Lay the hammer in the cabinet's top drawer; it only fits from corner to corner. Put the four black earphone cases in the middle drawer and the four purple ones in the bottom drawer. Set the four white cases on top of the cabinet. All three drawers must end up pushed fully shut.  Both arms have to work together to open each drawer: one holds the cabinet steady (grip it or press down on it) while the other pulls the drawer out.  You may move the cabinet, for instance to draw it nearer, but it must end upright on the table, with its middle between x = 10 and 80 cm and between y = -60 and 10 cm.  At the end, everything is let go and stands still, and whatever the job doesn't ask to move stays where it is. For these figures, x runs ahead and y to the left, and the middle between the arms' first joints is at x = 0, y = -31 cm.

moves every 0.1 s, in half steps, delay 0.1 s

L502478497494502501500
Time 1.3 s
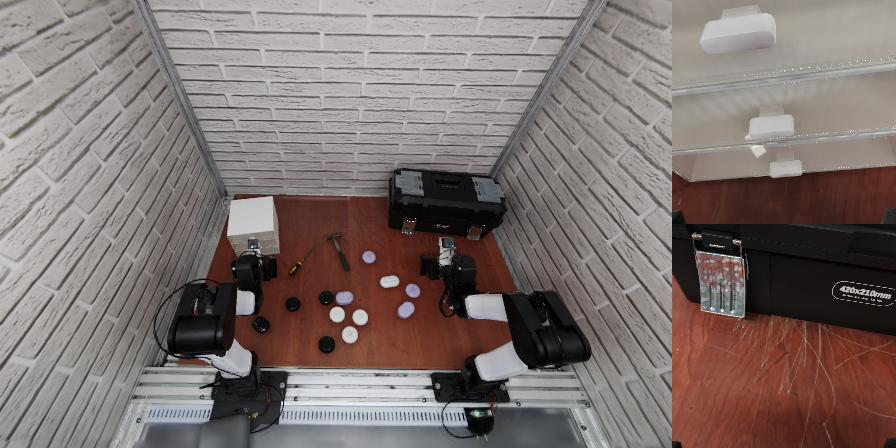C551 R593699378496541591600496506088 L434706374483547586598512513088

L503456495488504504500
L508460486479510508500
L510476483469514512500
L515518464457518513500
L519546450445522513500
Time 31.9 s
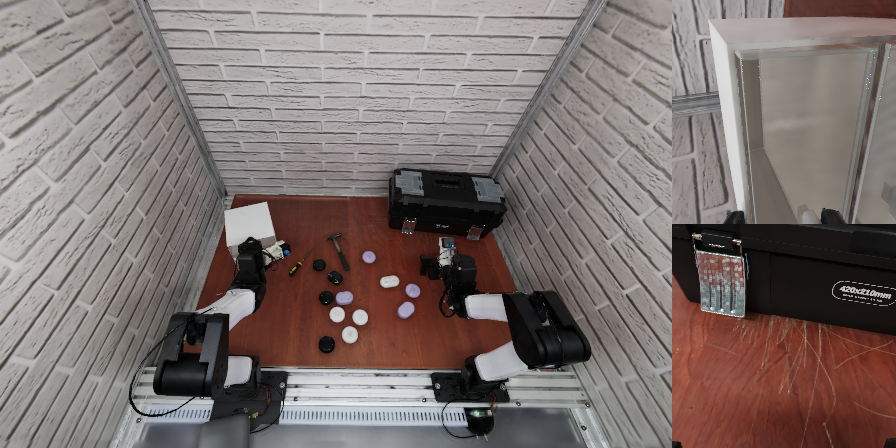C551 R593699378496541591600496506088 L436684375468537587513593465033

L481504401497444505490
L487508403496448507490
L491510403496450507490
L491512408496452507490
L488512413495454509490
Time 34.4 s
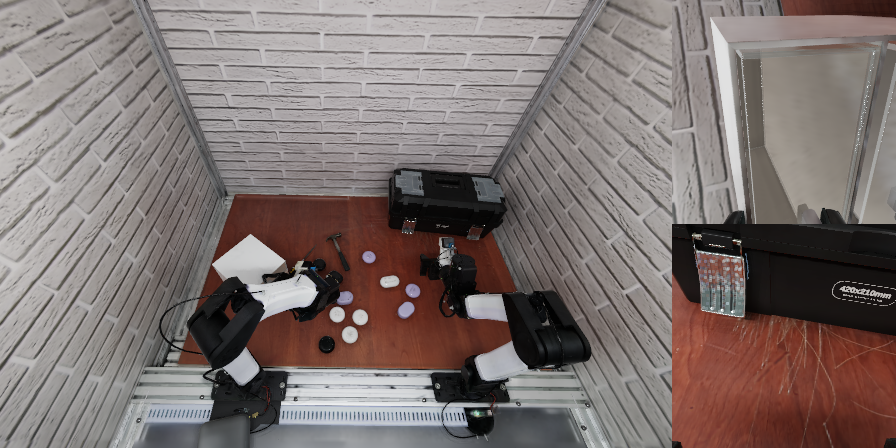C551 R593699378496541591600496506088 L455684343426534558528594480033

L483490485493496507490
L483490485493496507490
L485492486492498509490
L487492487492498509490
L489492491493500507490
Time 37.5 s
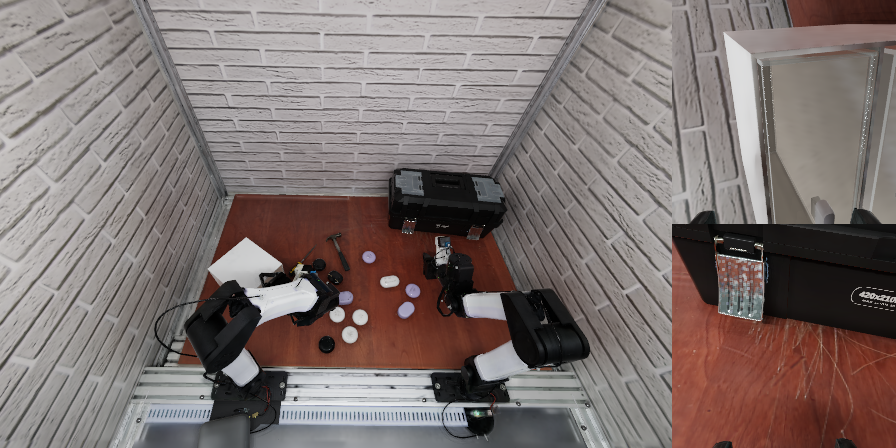C551 R588698380491541591599497511044 L456682340428532561524595478060

R425494522497490501500 L500448481490504501500
R419496521494490501500 L492432483489500503500
R447500514494494501500 L496442488490500501500
R446498511496494500500 L486464484484494499500
R439500507494494499500 L474484482477488500500
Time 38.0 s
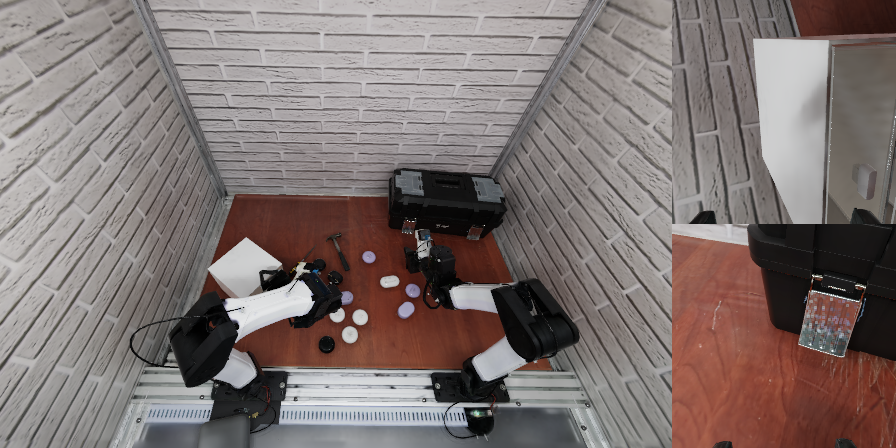C551 R572695383481540590598498522044 L457673337431535564526594477060

R418498508494490499500 L468490480473484495500
R439498507496494500500 L474490484477488495500
R443500505496496500500 L478494482476488493500
R439502500496494500500 L479498480472488492500
R418498499496490500500 L473500479470486488500
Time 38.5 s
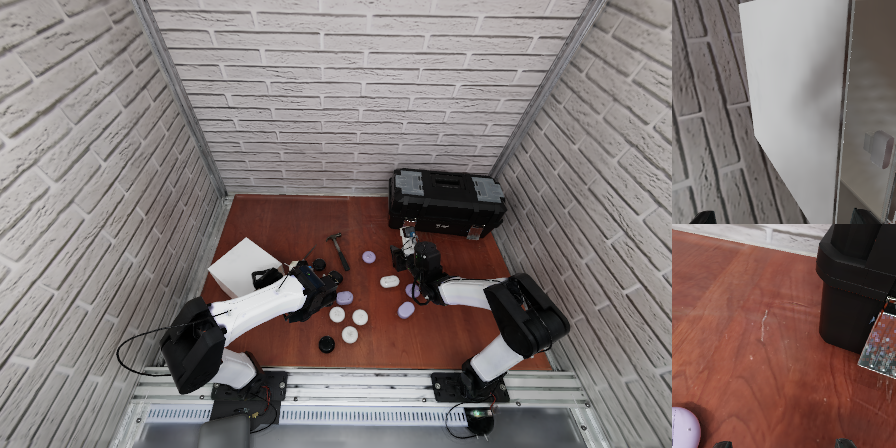C551 R558694384474541587596498529044 L452672335428544554533590470060

R439496500496494500500 L481498481475490491500
R443496498496496500500 L484498481477492488500
R439500493496496500500 L485500479473492486500
R420500488497492498500 L480502476473488483500
R439502493497494498500 L488498481478492486500
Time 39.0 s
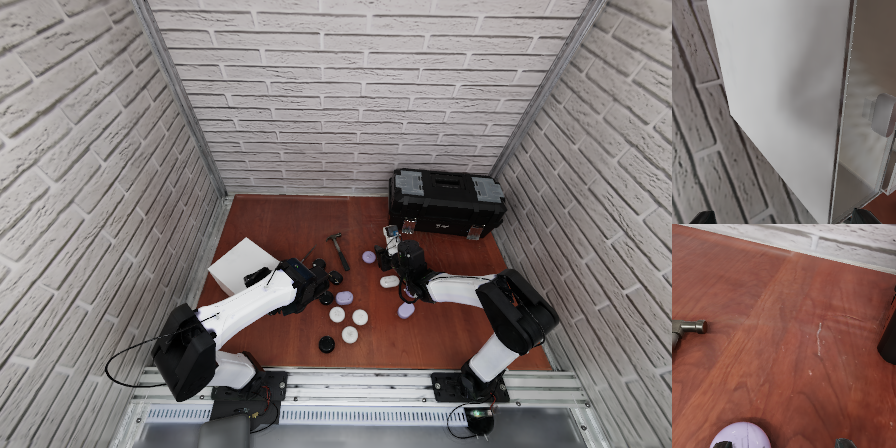C551 R543692383467542585593499537044 L447673333428556541543582464060

R444498491497494498500 L492500479477494484500
R441498489497496498500 L493500477476494483500
R422496482497492498500 L490498475474492477500
R437500485497494498500 L494496480480496483500
R443502482497494498500 L499496483479498480500
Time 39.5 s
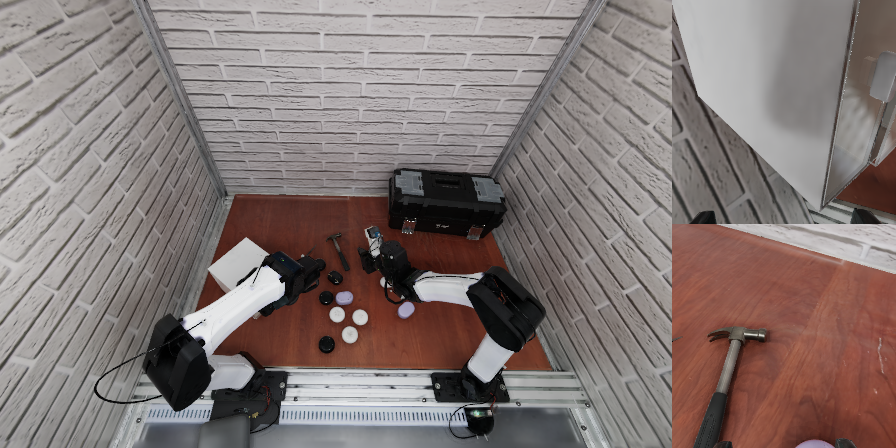C551 R529691380459542581589499545044 L444674329432567529555573460060

R443502479497496498500 L501496484476500478500
R425500473497492498500 L499494486475498475500
R440498479 L501494487479500480500
R444498477498496499500 L505492496478502479500
R444500473497496498500 L506492506476504478500
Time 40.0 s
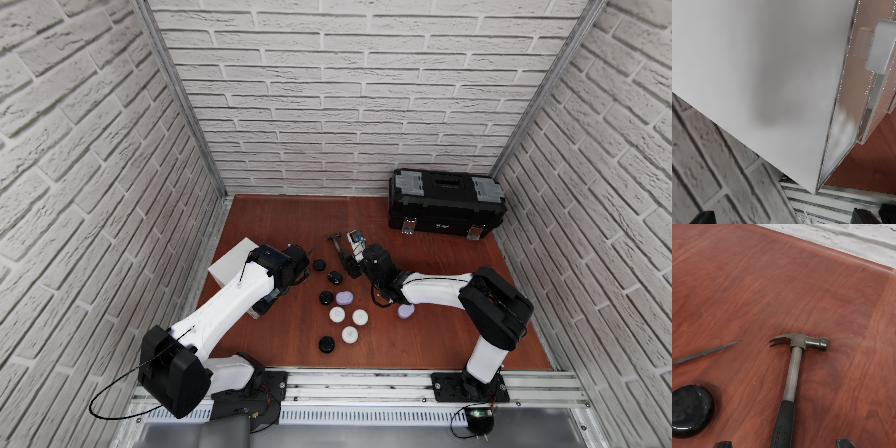C551 R516690374453542578586500552044 L443674328440577519565562456060

R429500463497494498500 L507488516474502474500
R444500473 L510494513478506479500
R449500473498496499500 L510494518476508478500
R449502469498496496500 L507492523478510475500
R434500459498494496500 L504488535478508470500
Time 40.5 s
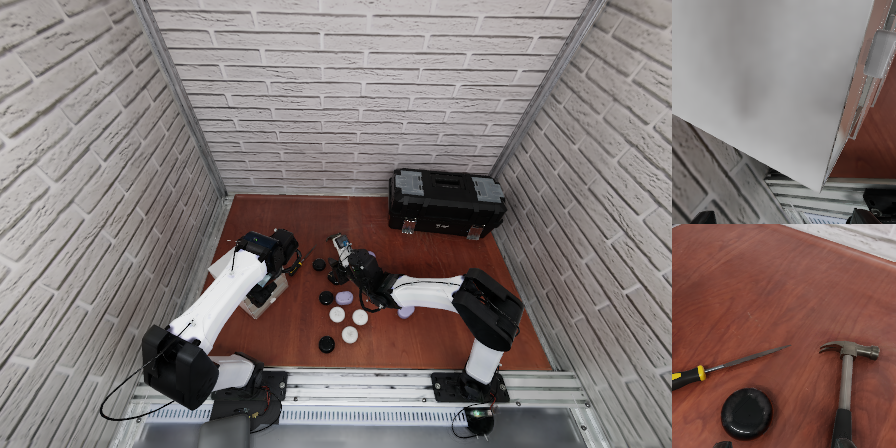C551 R504688368448543574582500557044 L442672331450586509573548452060

R445500466499494497500 L507492528481510477500
R449502464498496499500 L506492532483514473500
R451504461498496496500 L500490538486516470500
R436500451498494496500 L494484548486516466500
R449500461 L500488538491516473500
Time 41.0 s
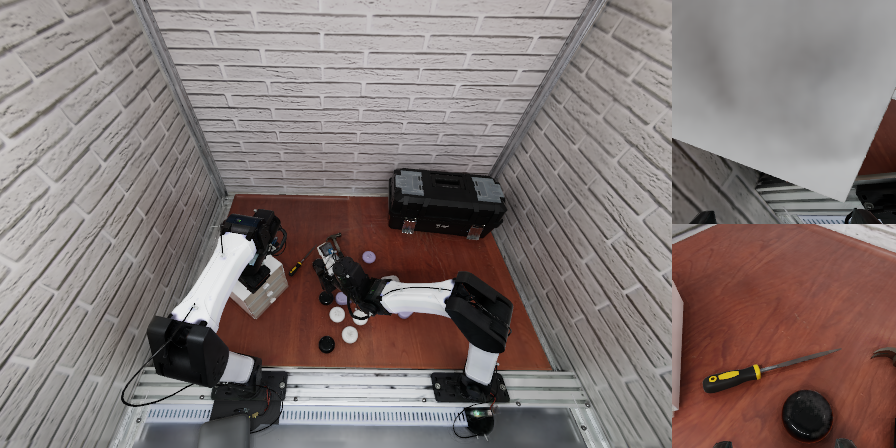C551 R492687359443543570578500563044 L439670337463593501580533449060

R454500460498496499500 L498490541493520472500
R456504457499496497500 L491488546496520469500
R445502445499494497500 L479482560499520464500
R455502456 L487486548501518472500
R457500455499496497500 L486490545503524472500
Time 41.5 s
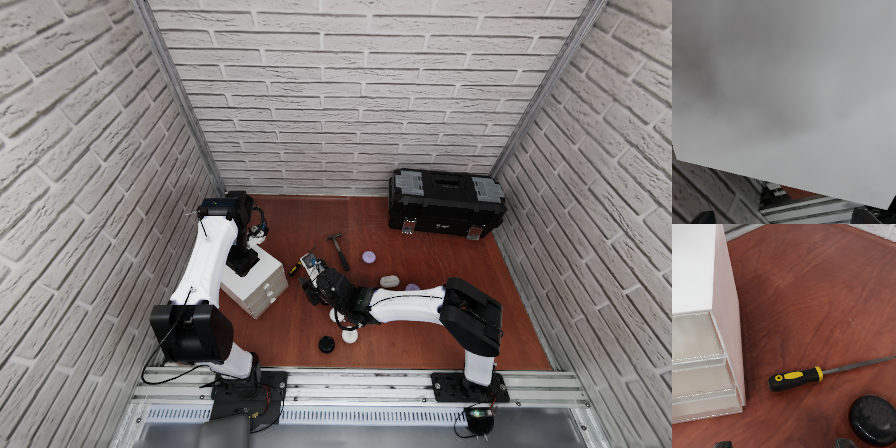C551 R481686349438543566573501569044 L433667346478597501582519447060

R458500453499496497500 L477490549508526472500
R451500446499494497500 L465484561512524470500
R458502453 L472488553511522474500
R467504458499498497500 L491502541508522479500
R476506466499500497500 L503514530506520483500
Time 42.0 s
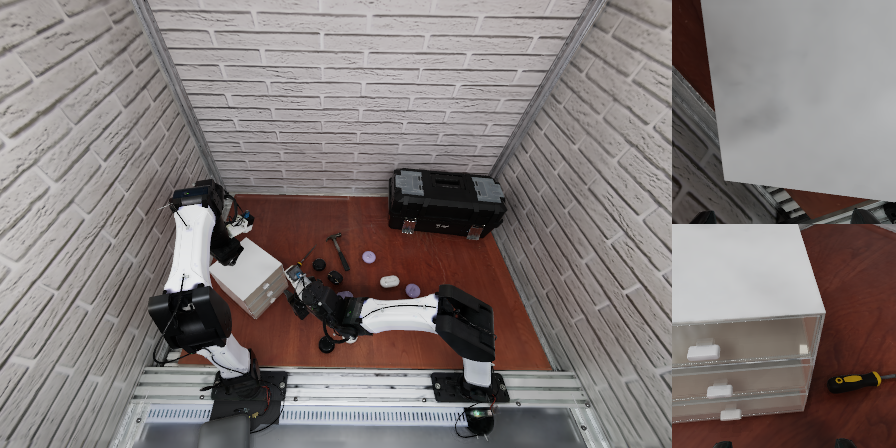C551 R472685338433542561568501573044 L424665352491599504581510443060

R477504469 L504516528506518487500
R478504470499500497500 L500520526505514489500
R481504477 L500522523504512490500
R485504482499500497500 L501522522502510489500
R488506485 L501520522504508490500
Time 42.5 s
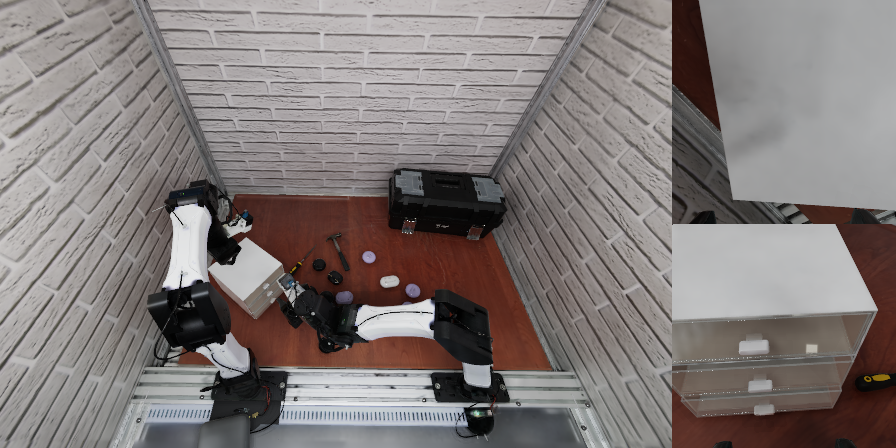C551 R468684332432543559566501575044 L423667354495600506578508438060

R488506485 L502518520504508490500
R486504484 L502518520504508490500
R485504482501500498500 L502518520504508490500
R490504487 L503516518502508492500
R494506494 L504514517501508491500
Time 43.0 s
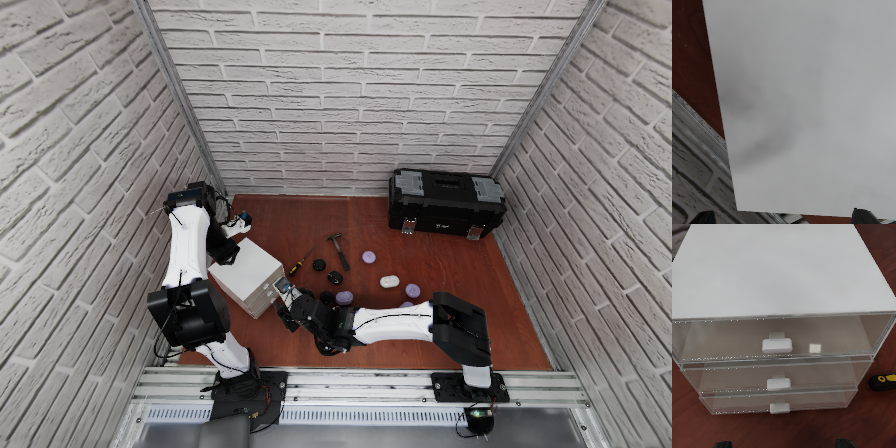C551 R466684329431543558565502576044 L422669355497600507578507438060

R496506500 L507510516501508491500
R496506500 L508510514502506492500
R496506500 L508506514502506492500
R496506500 L506506513501506494500
R497504498 L504506512501506494500
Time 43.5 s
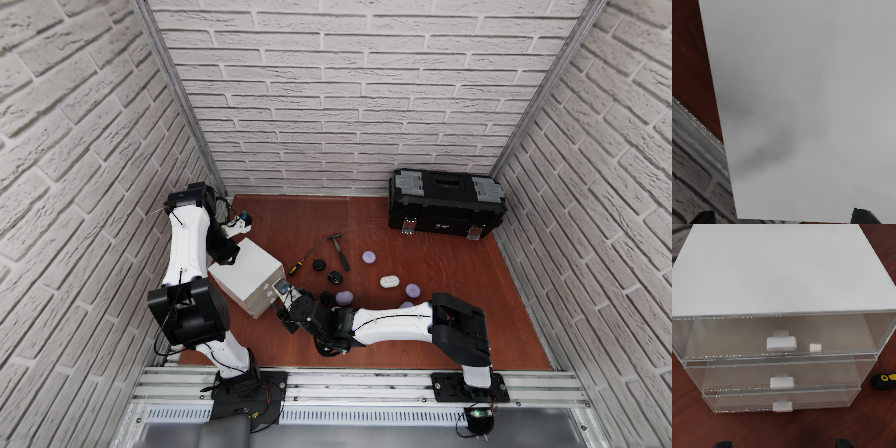C551 R465685329431543558565501576044 L422670356498600507577506437060

L503502511
L500498507
L500494504
L499494502
L499494502
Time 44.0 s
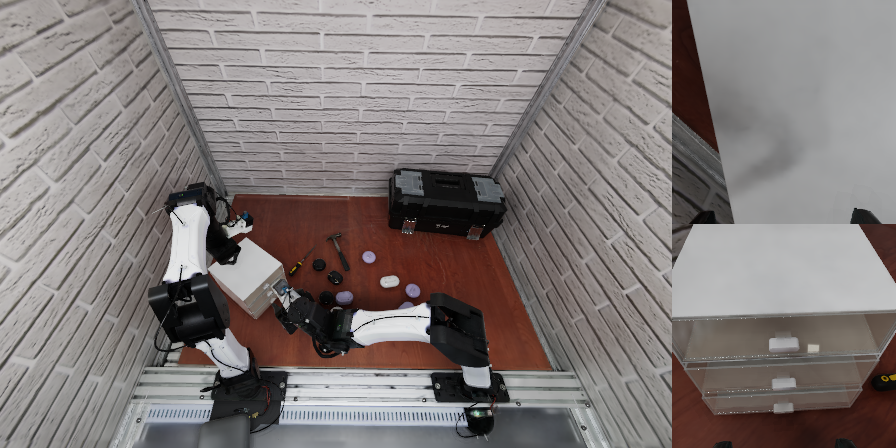C551 R465685329431543559566501576044 L423671357501600506576503435060

L499496502
hold
hold
hold
L505512496500492500500
L510528495500488500500
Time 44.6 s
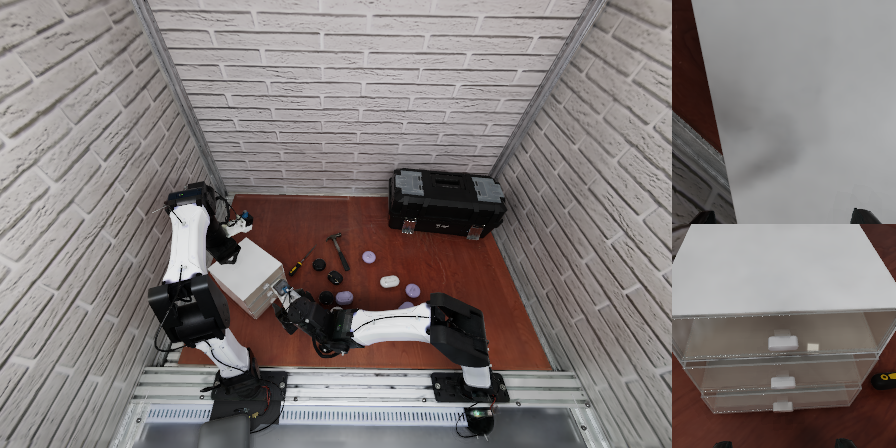C551 R465685329432543559566501575044 L423671357501600507576504435060

R480504518498496499500 L514538492500486500500
R462508531498494499500 L513536490500488500500
R456510537498492499500 L510520495504490500500
R465514537499492497500 L507510497506492501500
R475512534500492496500 L508510495503494502500
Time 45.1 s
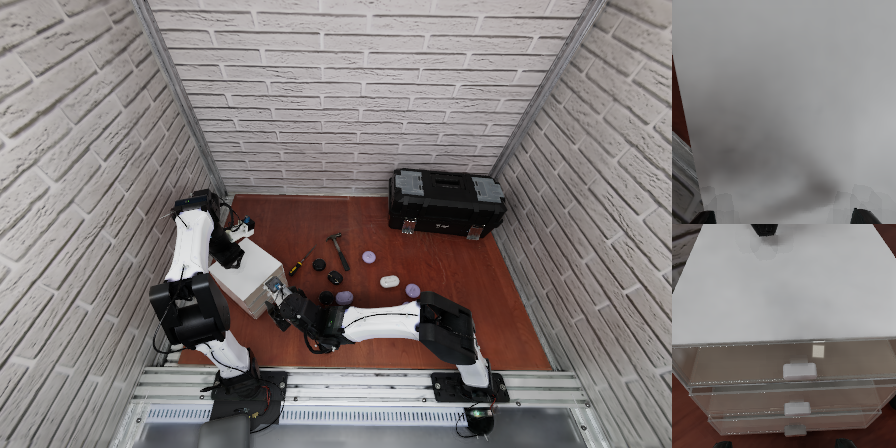C551 R459686331430543558564502576044 L424677356502600506580502440060

R476508528502492497500 L509510494
R477504521501492498500 L509512494
R486504515501494498500 L507508493
R490504517501494498500 L506508490
R490504517 L506508490
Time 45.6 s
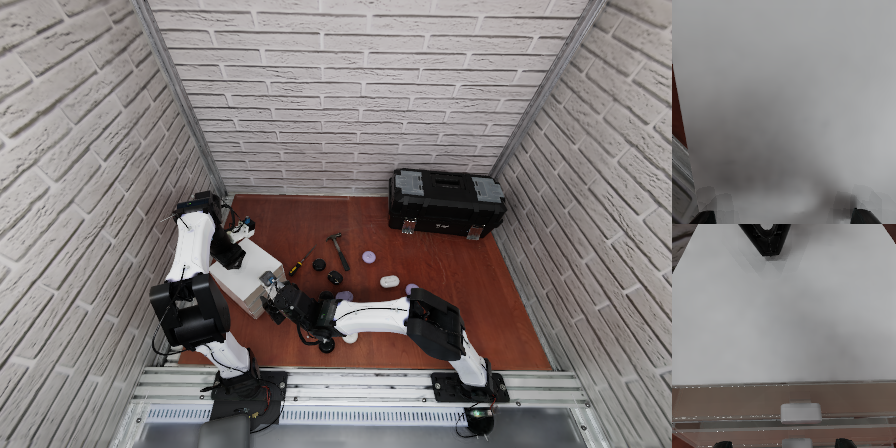C551 R454687335429543556563502578044 L424679357501600507581503441060

R488504519 L507510488
R487504520 L507510488
R488504519 L507510488
R493504515 L506510490
R500504512 L506510490
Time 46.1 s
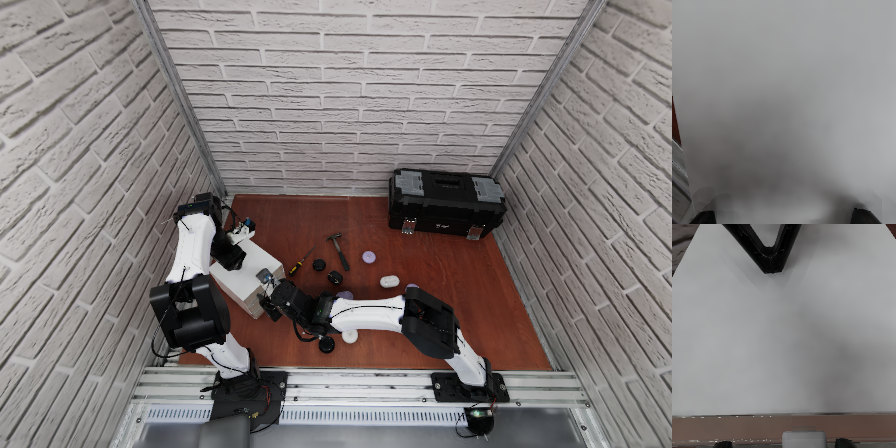C551 R451687337429543555562502578044 L424680357501600508581504441060

R501504510 L507510488
R501504510 L506510490
R501502510 L506510490
R503502511 L506510490
R502502508 L506510490
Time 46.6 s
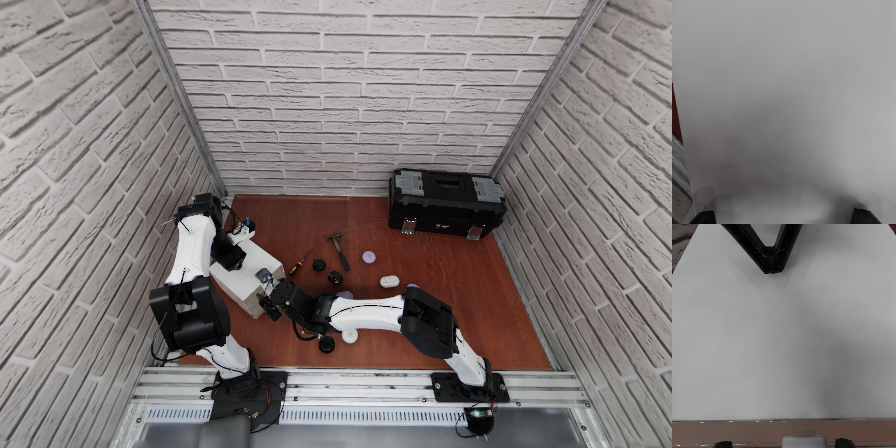C551 R451688337429543555562502579044 L424679357500600510581506442060

R501500506 L505510491
L504510493
L506510494
L504510493
L504510493
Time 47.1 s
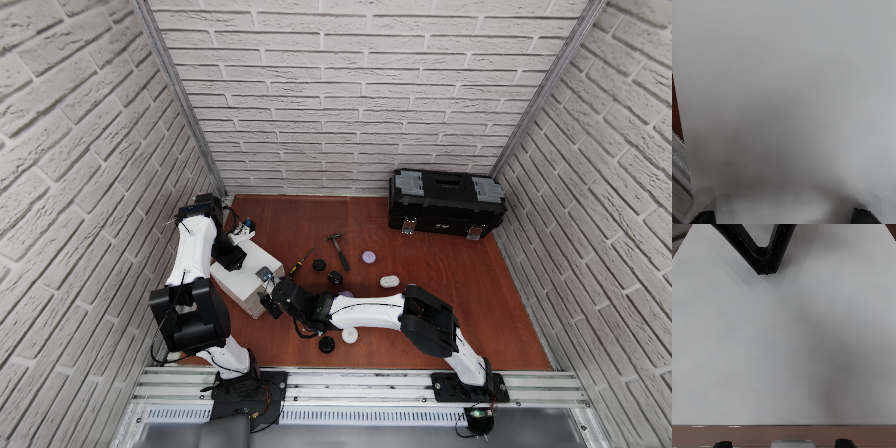C551 R452688338428543555561501579044 L424679357499599510581507442060

L504510493
L506510494
L504510493
L504510493
L504510493
R500500500500500500494 L504510493
R500500500500500500494 L506510494
R500500500500500500488 L504510493
R500500500500500500488 L504510493
R500500500500500500488 L504510493
R498500499500500500488 L506510494
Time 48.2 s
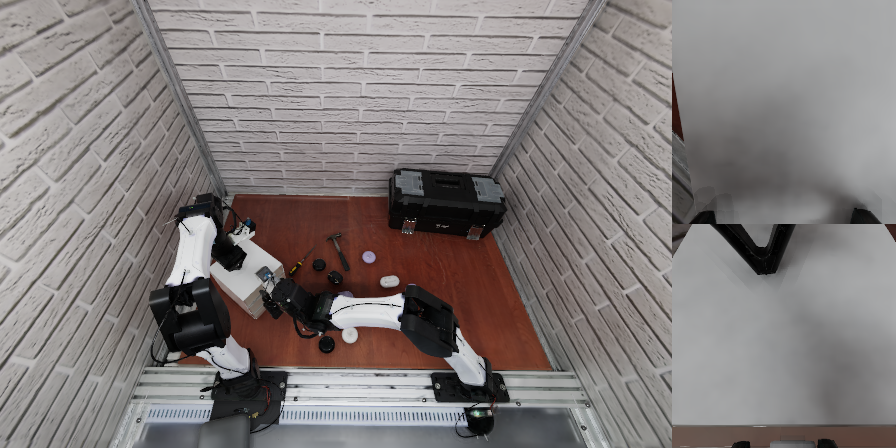C551 R452688339429543555561501579026 L424679357499599510581507442060

R498500499500500500488 L506510494
R498500499500498500489 L504510493
R498500499500498500494 L504510493495500497500
R498500499500498500494 L504510493
R523500479500498500494 L506510494
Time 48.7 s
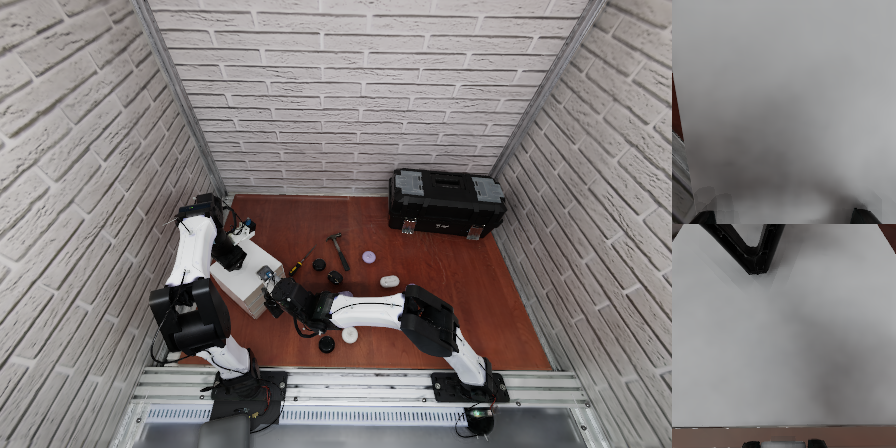C551 R452688339429544556562500578020 L424679357499599510581507442060

R545500462500500500504 L504510493
R549500462 L504510493496500495500
R561500451 L506510494495500497500
R570500444 L506510494495500497500
R578500438 L504510493495500497500
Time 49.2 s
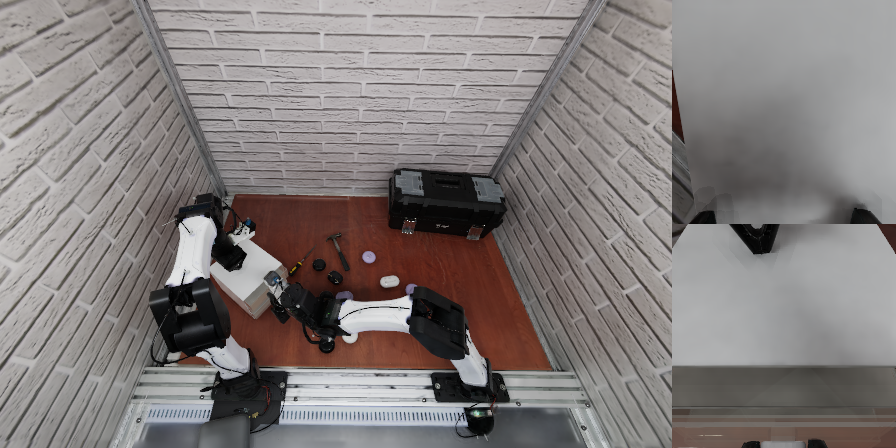C551 R458688335428542555561501579020 L424679357499599511581507442060

R579500436 L504510493495500497500
R579500436 L506510494495500497500
R581500437 L506510494495500497500
R574498440 L504510493495500497500
R565498448 L504510493495500497500
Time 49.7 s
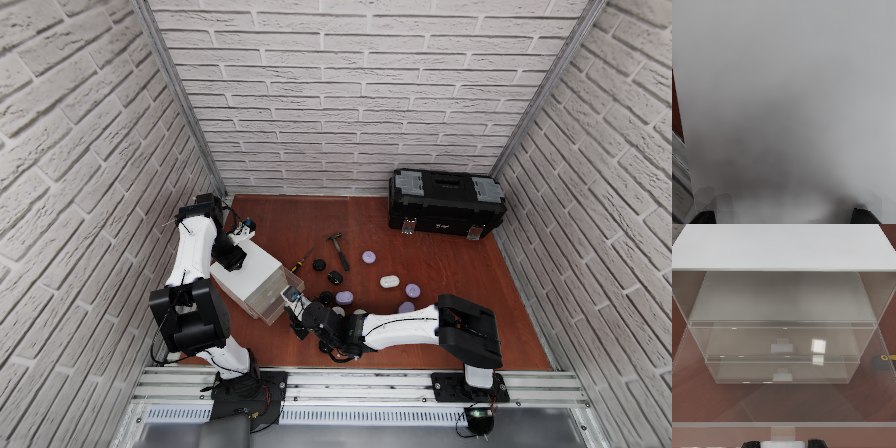C551 R472688324428543555561501579020 L424679357499599511581507442060

R546498463 L506510494495500497500
R530498474 L506498494495500497500
R519496484 L506486494495500497500
R518498485 L504478493495500497500
R517496484 L503472495
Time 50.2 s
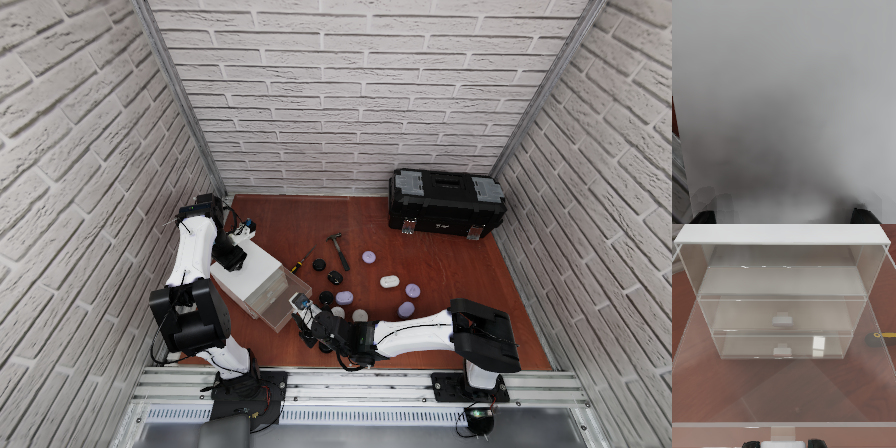C551 R477688320429543555562501579020 L425679356499600509581506442060

R517496484 L498464503
R513496490 L496460510
R509496494 L495458511506500499500
R506498499 L496460510
L496464510
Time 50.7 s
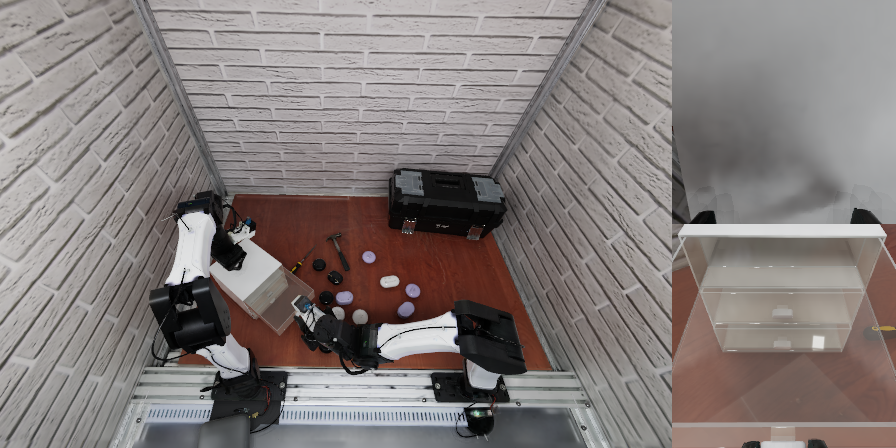C551 R479688319429543556562501578020 L425676355500600506581503442060

L496470510507500500500
L496476510507500500500
L495478511507500500500
L495478511506500501500
L495478511506500501500
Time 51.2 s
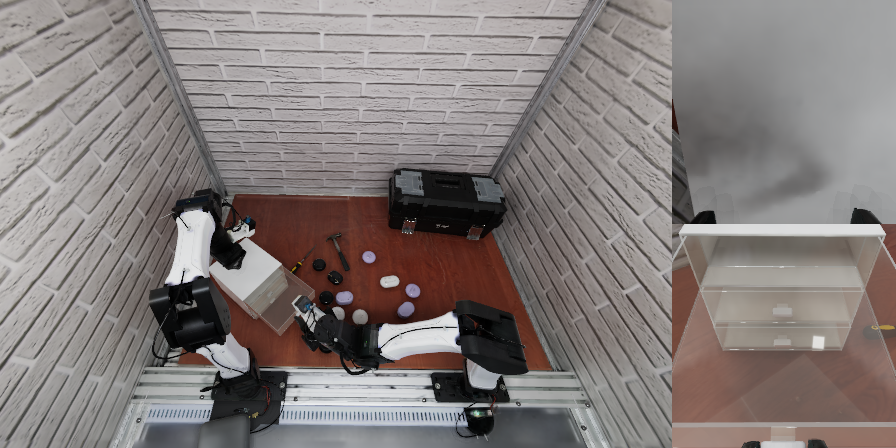C551 R479688318429543556562501579020 L425675355501600505581502442060

L494482510506500501500
L496490507
L496496502
hold
hold
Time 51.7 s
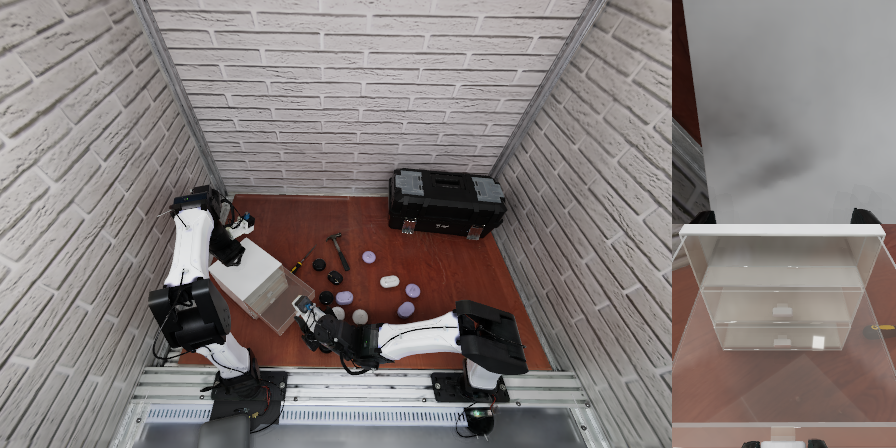C551 R479688318429543556562501579020 L425672356500600508581504442060

hold
hold
R500498500500498500524 L500500500500500500494
R500498500500498500524 L500500500500500500494
R499496502501500503515 L500500500500500500488
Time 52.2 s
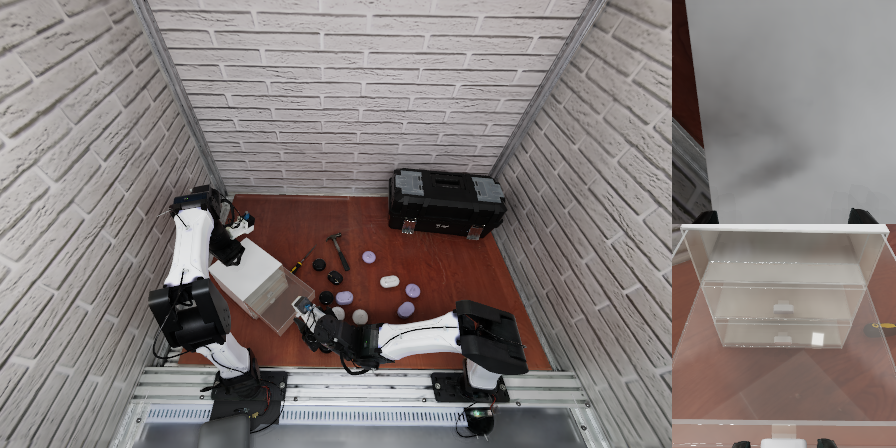C551 R479688318429544555561499579035 L425672356500600508581504442057

R498496503 L500500500500500500488
R497498505 L500500500500500500488
R497496505498504503500 L500500500500500500492
R498496503 L500500500500500500495
R496496502
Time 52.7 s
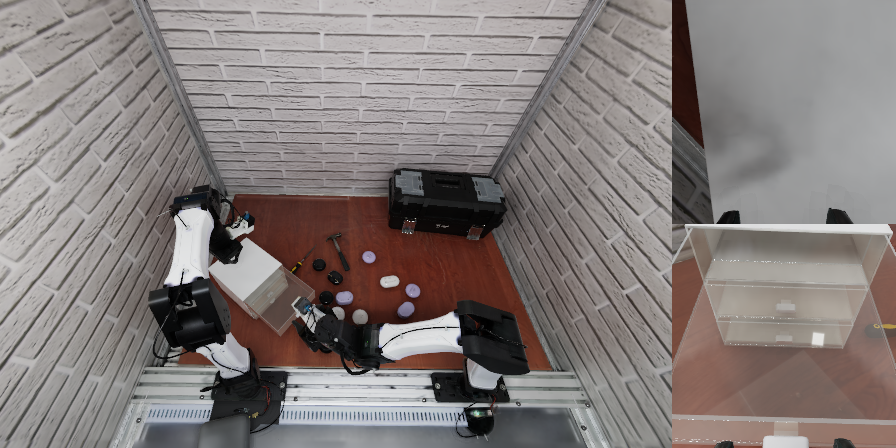C551 R479688318429544554560499580043 L425672356500600508581504442038

R496496502
R498496503
R498496503
R511468493 L507480511502496501500
R525442478 L514458523501492503500
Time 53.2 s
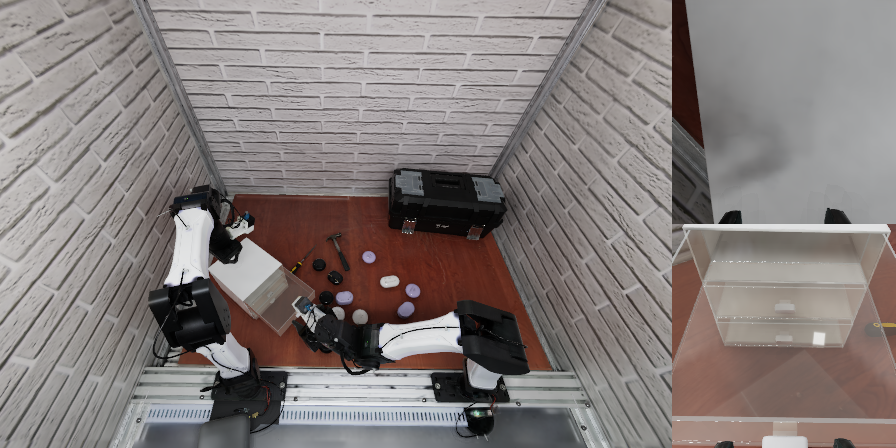C551 R480688318429544555561500579043 L425672356500600508581504442037

R531418484 L530468542504482505500
R530408490 L546494552503472507500
R523428500 L548520544499468506500
R533462518499502490500 L547528550502464508500
R547488534498504487500 L545526553507462511500
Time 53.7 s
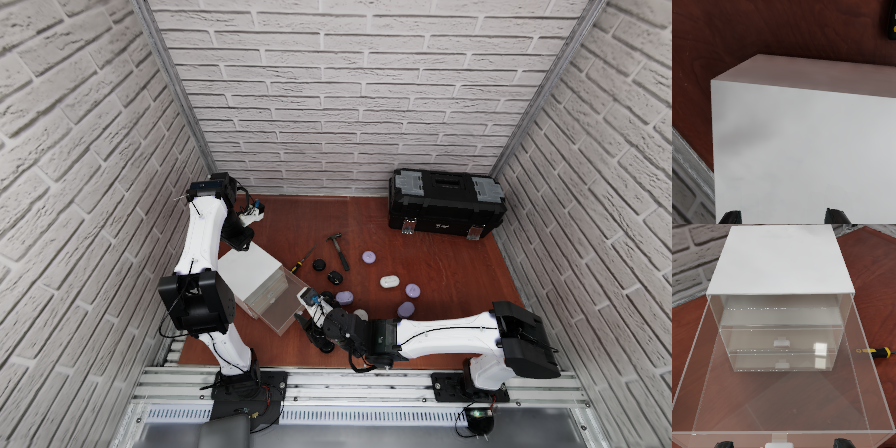C551 R483671317427540556562503579043 L433669365499600509585506448037

R559500546497506486500 L549524561513460513500
R566506550497504486500 L554522564517460510500
R570518546497502486500 L556524565520458510500
R574528543496500483500 L557524563521458508500
R575532539495500485500 L561522561524460507500
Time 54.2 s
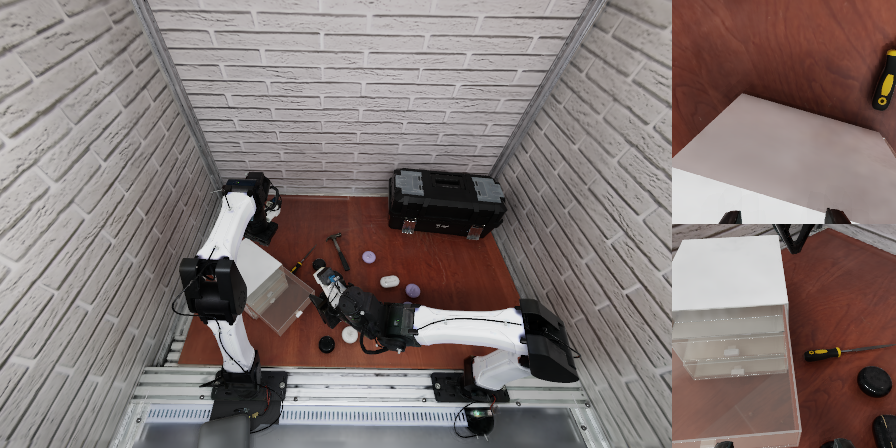C551 R494667328433542561568503573043 L447675373492599511593511464037

R575530534497500486500 L563522558524460507500
R574528532496500488500 L564522556525460506500
R577528528496500488500 L566522553526462504500
R578528527496500488500 L568522549527462502500
R580532523495498490500 L570522546527462502500
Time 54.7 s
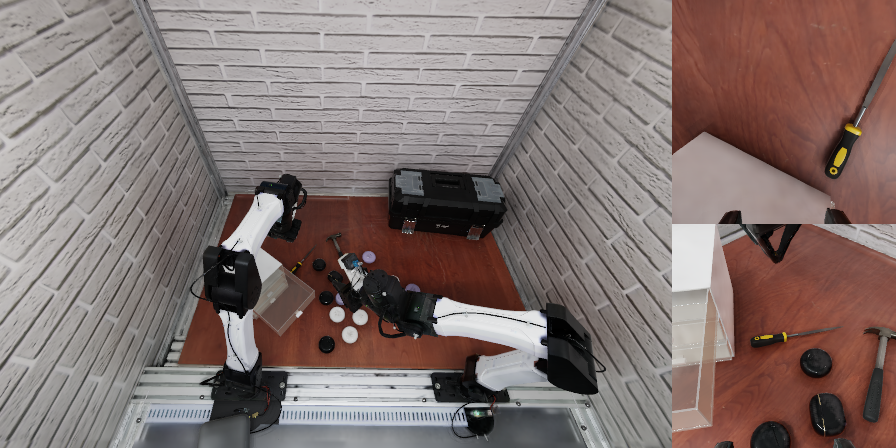C551 R510669339438544565573502568043 L462681381488598518597515482037

R580534519495498490500 L575522542528464501500
R580536514495498490500 L575522539528464501500
R578538510493498489500 L574520536529464499500
R578538506495498490500 L576520533530464497500
R578540503494500491500 L578520529531464496500
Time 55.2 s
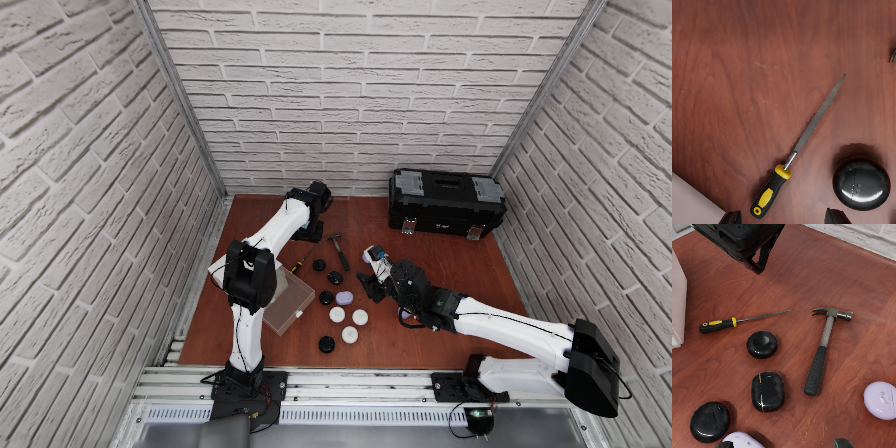C551 R527671346444546569578502563043 L479687384485596526599515499037

R578544499492500490500 L578520527529466495500
R578546496492500490500 L580520523529466495500
R578548492491500492500 L579520520530466493500
R573548488493498493500 L574516517530468493500
R549542485493496493500 L551510517525474494500
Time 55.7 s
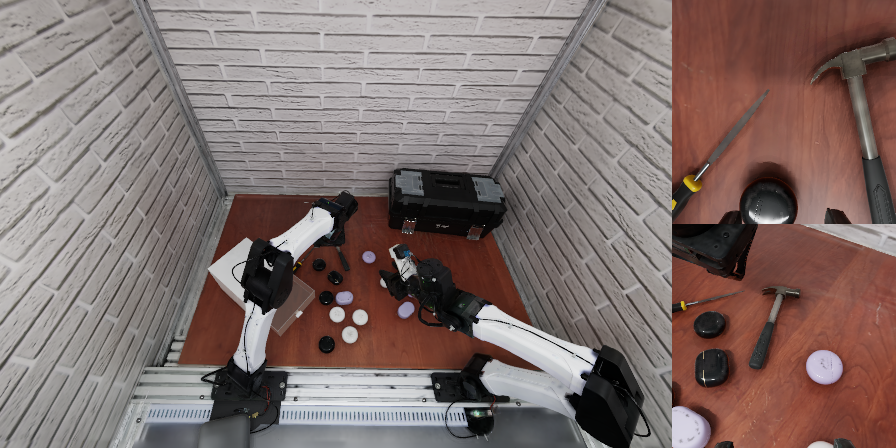C551 R545675350450547573583502556043 L496693385485593534598510515037

R519532484493492493500 L540506515522476495500
R502526482493488493500 L533504515522478495500
R496524483494490494500 L532504513521480496500
R496524483494490494500 L531506510518484497500
R498522485494492494500 L528508508517486499500
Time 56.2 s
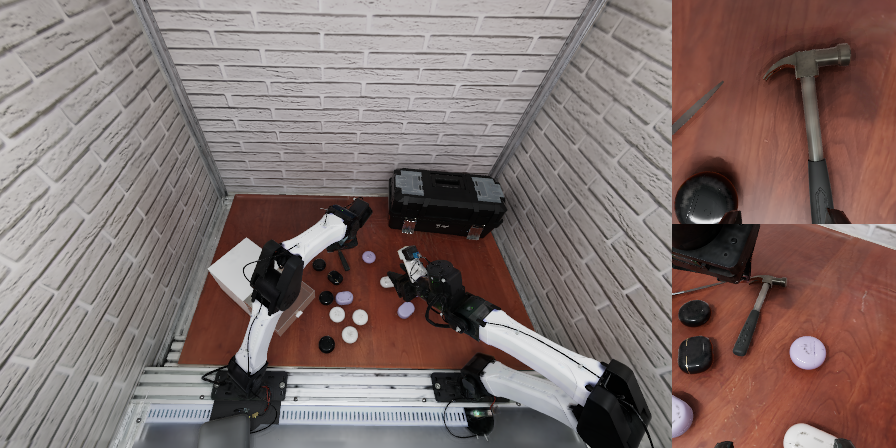C551 R549677350451548573583502555043 L505696384486591540597504525037

R499522486494492494500 L520506510514486499500
R498520487496494495500 L514504511514488499500
R498514492498496496500 L514504511513488501500
R500508496 L514502511513490501500
L515504509513490501500
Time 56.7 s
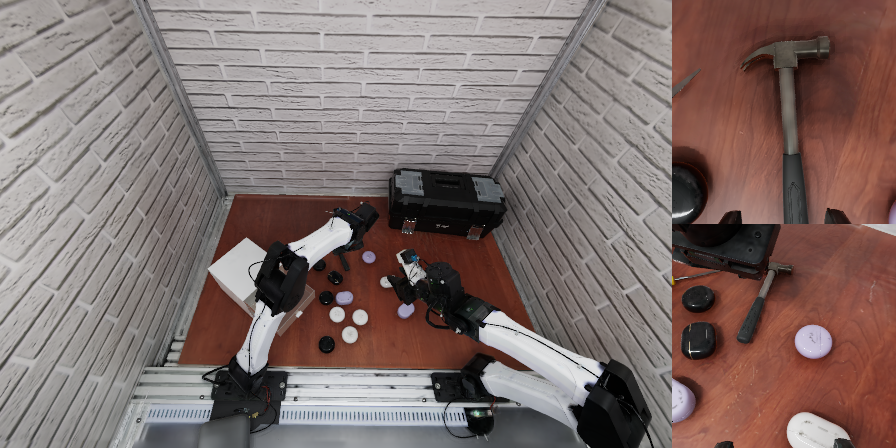C551 R549680348450551570582501558043 L510697383486590542595501530037

L511502509512492503500
L504498512512492503500
L500498512510494504500
L499498513510494504500
L499498513510496504500
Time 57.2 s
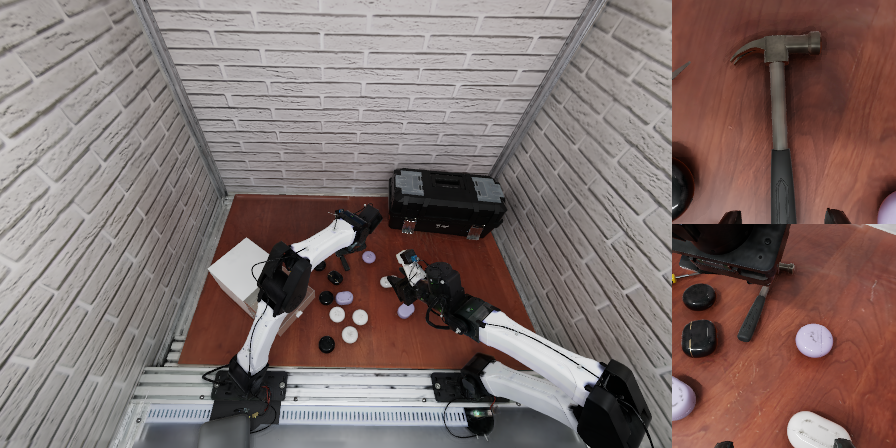C551 R549680348450551570581501558043 L512698383486589543595499532037

L497498512510496504500
L498500511507496504500
L499500506505498503500
hold
hold
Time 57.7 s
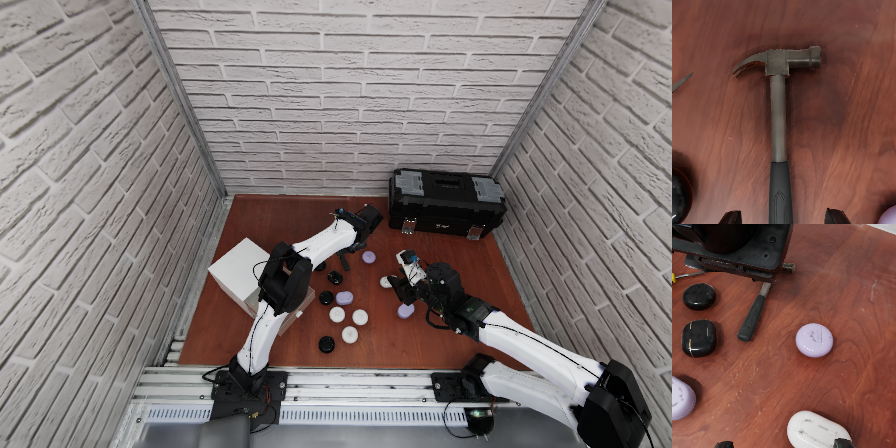C551 R549680348450551570581501558043 L511698385484587546594500533037

hold
hold
hold
L494526510
L489550521500498500500
L486564527
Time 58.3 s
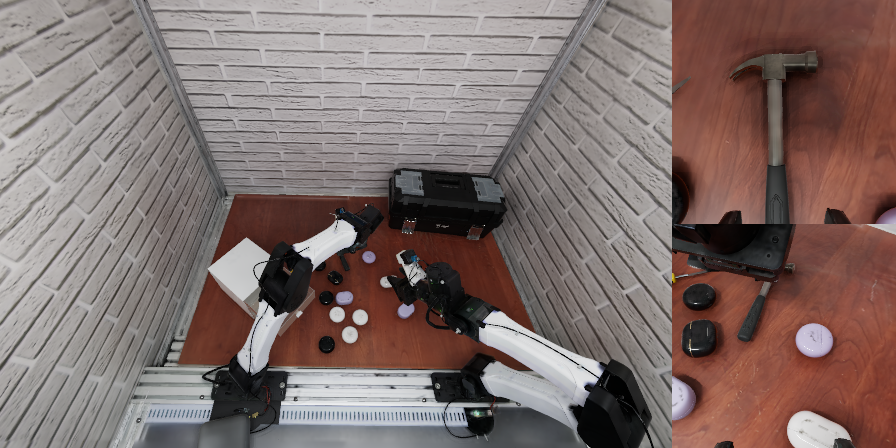C551 R549680348450551570581501558043 L512698385484587548594499534037

L482572526
L480564528496498502500
L484550526
L489540521
L492532516
